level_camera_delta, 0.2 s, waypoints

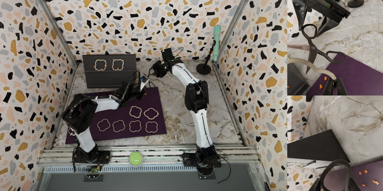R 45 785 740, -57 70 42, 50 71 -50, 39. L -11 785 600, 58 44 68, 68 19 -71, 5. Camera 928, -2 82 57, 100 2 0

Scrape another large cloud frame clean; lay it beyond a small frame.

R495498496490506509461 L493511500496496505495
